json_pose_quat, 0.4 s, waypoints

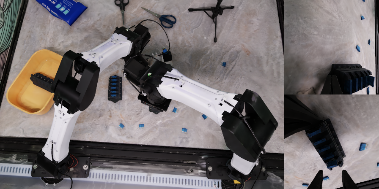R 220 -29 63, 2 -3 -100, -42 -91 2, 30. L 306 -31 19, -44 -57 -69, -81 -9 58, 0. Camera -2 -5 845, 31 3 -95, 1 -100 -3
{"right": {"position": [0.220, -0.029, 0.063], "rotation": [0.015, 0.976, -0.216, 0.013], "gripper": 0.030}, "left": {"position": [0.306, -0.031, 0.019], "rotation": [0.391, 0.739, -0.550, -0.006], "gripper": 0.000}}

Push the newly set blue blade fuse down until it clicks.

{"right": {"position": [0.224, -0.030, 0.064], "rotation": [0.015, 0.976, -0.216, 0.020], "gripper": 0.029}, "left": {"position": [0.308, -0.021, -0.001], "rotation": [0.359, 0.749, -0.557, -0.017]}}
